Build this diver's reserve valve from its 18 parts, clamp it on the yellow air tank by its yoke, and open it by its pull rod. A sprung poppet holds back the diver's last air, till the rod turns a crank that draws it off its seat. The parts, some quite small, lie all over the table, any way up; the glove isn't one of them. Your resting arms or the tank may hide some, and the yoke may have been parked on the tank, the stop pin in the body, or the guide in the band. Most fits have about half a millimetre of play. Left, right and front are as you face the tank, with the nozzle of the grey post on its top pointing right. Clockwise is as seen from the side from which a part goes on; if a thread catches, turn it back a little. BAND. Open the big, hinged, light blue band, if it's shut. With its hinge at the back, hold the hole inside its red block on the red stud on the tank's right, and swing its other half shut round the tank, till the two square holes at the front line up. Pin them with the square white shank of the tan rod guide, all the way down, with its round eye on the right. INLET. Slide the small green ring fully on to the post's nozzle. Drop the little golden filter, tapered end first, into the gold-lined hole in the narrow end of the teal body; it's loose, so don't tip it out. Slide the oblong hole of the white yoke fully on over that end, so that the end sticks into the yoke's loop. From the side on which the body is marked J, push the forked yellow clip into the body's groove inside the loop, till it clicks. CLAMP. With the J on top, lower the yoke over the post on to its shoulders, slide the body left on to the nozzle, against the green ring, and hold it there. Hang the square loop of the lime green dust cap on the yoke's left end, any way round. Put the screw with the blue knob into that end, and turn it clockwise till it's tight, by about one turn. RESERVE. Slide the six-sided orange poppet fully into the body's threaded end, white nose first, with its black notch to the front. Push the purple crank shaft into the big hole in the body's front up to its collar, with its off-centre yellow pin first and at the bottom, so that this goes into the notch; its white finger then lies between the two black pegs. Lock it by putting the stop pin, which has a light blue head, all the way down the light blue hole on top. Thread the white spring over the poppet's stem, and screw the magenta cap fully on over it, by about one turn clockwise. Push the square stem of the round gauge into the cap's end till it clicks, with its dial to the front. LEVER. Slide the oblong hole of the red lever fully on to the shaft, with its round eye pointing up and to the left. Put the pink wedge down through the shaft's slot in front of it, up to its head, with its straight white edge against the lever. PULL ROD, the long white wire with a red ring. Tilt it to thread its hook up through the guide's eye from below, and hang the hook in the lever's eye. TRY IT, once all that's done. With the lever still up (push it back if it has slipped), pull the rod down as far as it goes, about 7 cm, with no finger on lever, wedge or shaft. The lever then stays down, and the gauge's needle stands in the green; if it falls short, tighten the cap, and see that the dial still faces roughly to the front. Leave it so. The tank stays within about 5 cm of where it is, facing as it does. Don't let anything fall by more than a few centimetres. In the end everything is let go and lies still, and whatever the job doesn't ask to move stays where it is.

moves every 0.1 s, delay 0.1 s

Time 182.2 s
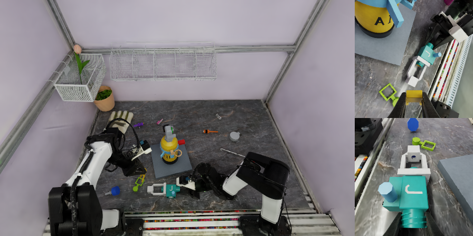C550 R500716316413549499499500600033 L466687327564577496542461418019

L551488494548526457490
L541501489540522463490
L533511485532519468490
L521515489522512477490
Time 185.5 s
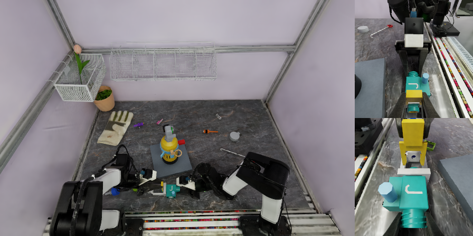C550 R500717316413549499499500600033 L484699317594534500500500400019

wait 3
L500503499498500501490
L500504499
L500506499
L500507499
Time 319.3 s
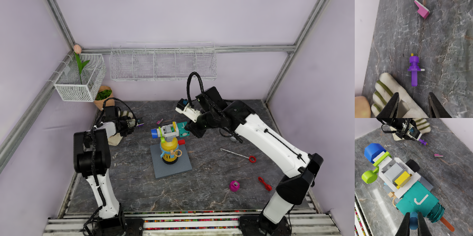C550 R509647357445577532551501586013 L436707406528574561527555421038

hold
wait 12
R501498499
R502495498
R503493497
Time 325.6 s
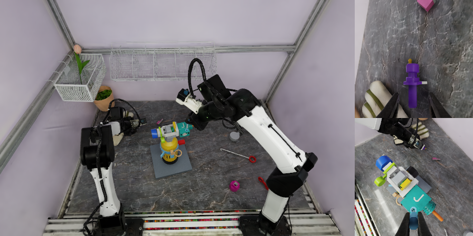C550 R510636357445577532552502585013 L438716411527575560527554420038

hold
hold
hold
hold
L500501499500500500463
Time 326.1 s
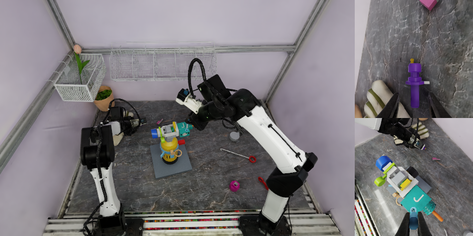C550 R510636357445577532552501585013 L438715412526575561527555421038

L500501499500500500463
L500501499500500500485
L500501499500500500491
L500501499500500500491
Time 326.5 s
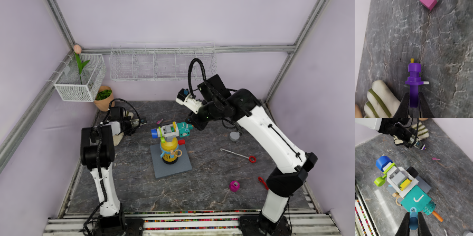C550 R510636358445577532552501585013 L438715412526575561527555421011

L500501499500500500491
L500492497499500500491
L501484495498500500491
L501475497
L500465500500500500491
L500466501
L500468501503500500491
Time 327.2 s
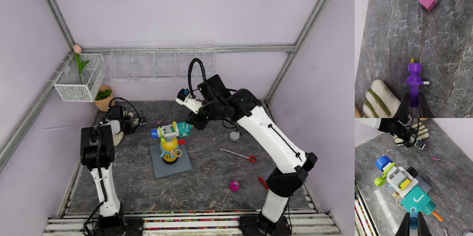C550 R510636358445577532552501585013 L437714412526577559528552419011

L501473500503500500491
L501477500
L500478501
L500477501503500500491
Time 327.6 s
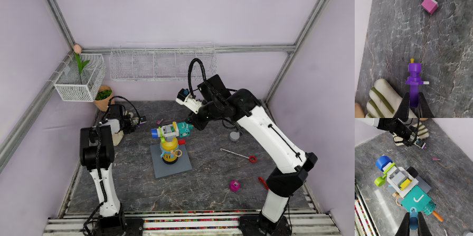C550 R510636358445577532552501585013 L438712411526577558528552419011

L500479502503500500491
L500485502
L500493502
hold
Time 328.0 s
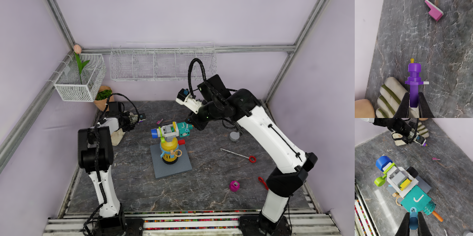C550 R510636358445577532552501585013 L437706412526575561528555421011

L501504499
L501504499
L501503500
L500503500
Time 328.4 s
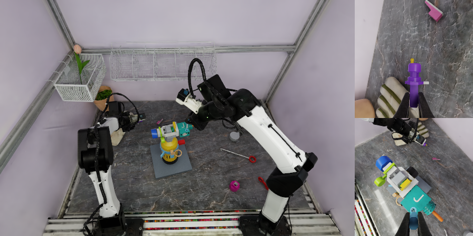C550 R510636358445577532552501585013 L437706412526575561528554421011

L500503500
L500503500
L500503500
L500503500
L501503500
L500503500
L500502500
L500502500
L501502500
L501502500
L500502500
L499494495497495500491
L497486490493490500491
L496471476489476500491
L496453464488464502491
L497431450493452502491
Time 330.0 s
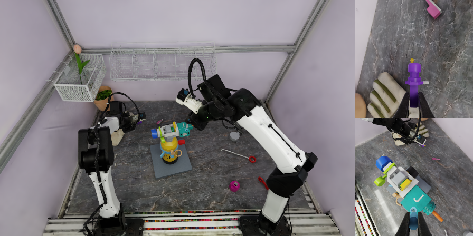C550 R510636358445577532552501585013 L438705408520580557538547420011

L496425438497443501491
L491436425501437498491
L485448419505434496491
L480462411509433493491
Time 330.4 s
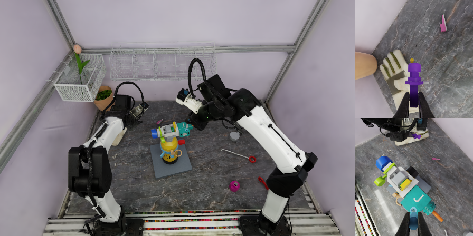C550 R510636358445577532552501585013 L442680393494579561571547447011

L478468408514433491491
L477479406519435488491
L478488406522438485491
L483504412523443479491
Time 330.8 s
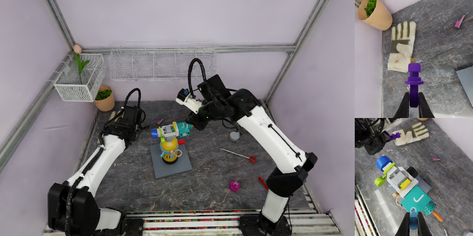C550 R510636358445577532552501585013 L443670366469574560592539500011

L488514419524447475491
L510521436523455467491
L529524450522463460491
L554508473519477459491
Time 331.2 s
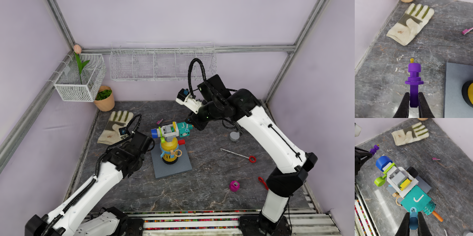C550 R510636358445577532552501585013 L449675342467573560590505543011

L568492489517488460491
L573478498514497466491
L575470502512503470491
L567468502510505475491
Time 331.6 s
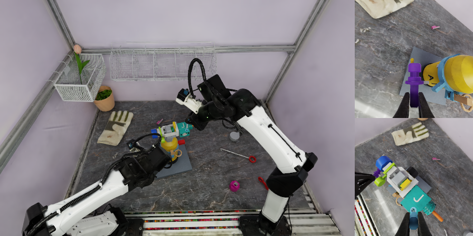C550 R510636358445577532552501585013 L473675337492573568582465546011

L559469500508506479491
L552471499507507482491
L550471498506508484491
L547470499506509486491
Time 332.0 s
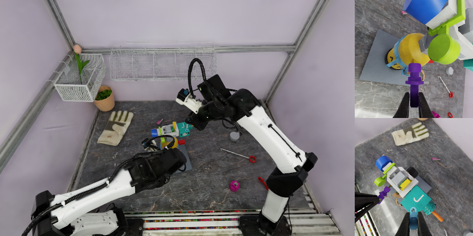C550 R510636358445577532552501585013 L494667336516568572575445535010

L546470499506509487491
L537471502506508489491
L530473504506506491491
L518476511506504494491
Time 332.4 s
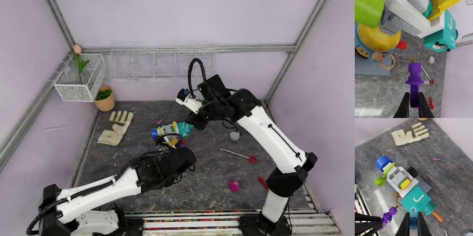C550 R510636358445577532552501585013 L508661335532562571570433526010

L510479516506503496491
L503485514505501499491
L499489511504500500491
L498491507504500501491
